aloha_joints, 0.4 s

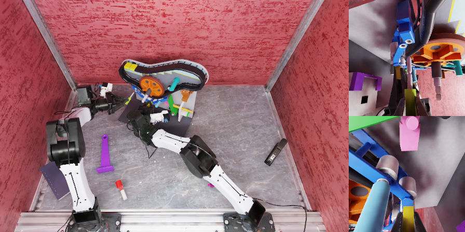R joints 51 155 125 11 57 106, 523 118 113, 98 -13 -17, -17 2 -99, 12. L joints 10 122 83 2 72 -44, 507 225 161, 38 -90 -19, -9 -24 97, 12. Camera -132 21 962, 57 -3 -82, -1 -100 3
[0.167, 2.137, 1.443, 0.040, 1.257, -0.772, 0.14, 0.890, 2.713, 2.182, 0.197, 1.001, 1.855, 0.13]

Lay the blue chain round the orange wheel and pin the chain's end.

[0.167, 2.137, 1.443, 0.040, 1.257, -0.772, 0.00, 0.886, 2.712, 2.203, 0.202, 1.001, 1.867, 0.00]
